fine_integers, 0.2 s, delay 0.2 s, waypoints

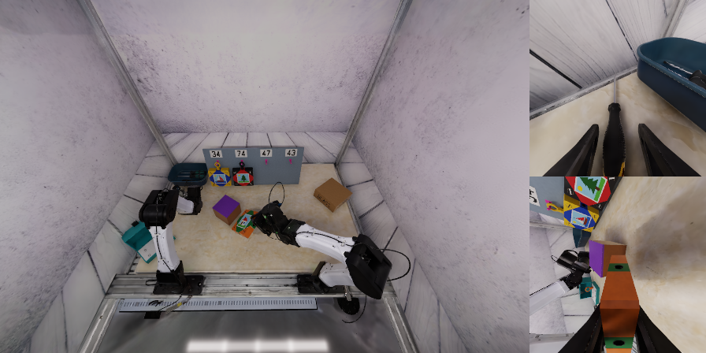R 240 -21 147, 50 61 -62, -25 -58 -78, 30. L 443 434 31, 50 77 -40, 84 -54 1, 50. Camera -142 -67 893, 66 0 -75, 0 -100 0
24015,-2064,14737,-21997,5780,-4585,2988,44309,43365,3118,-19929,-10920,-13084,4978

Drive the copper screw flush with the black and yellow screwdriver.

24059,-2066,14725,-21974,5812,-4587,0,43924,43345,1828,-19797,-10787,-12897,4968
